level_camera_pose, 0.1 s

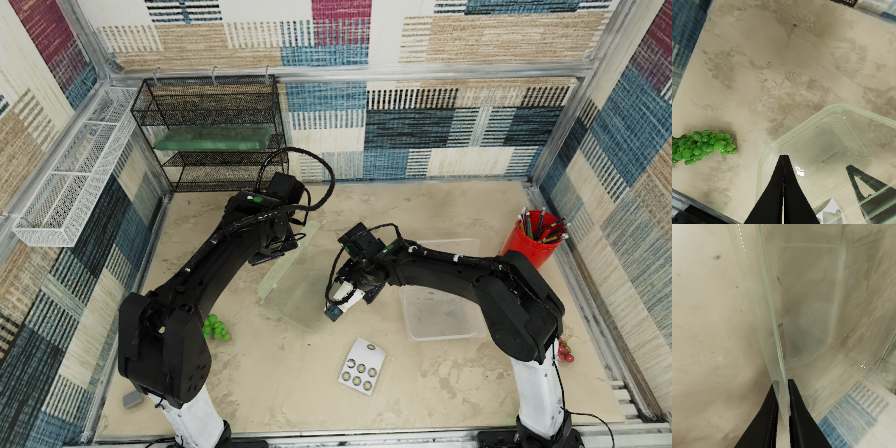R 16 825 468, -36 90 27, -71 -45 54, 10. L -160 688 482, -21 91 37, 91 3 42, 0. Camera 878, -1 78 63, 100 2 0
R504706367464590527429455554010 L460672371479591537591503542000

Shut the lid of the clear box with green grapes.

R504706367464590527429455554002 L467673364476586544589501546000
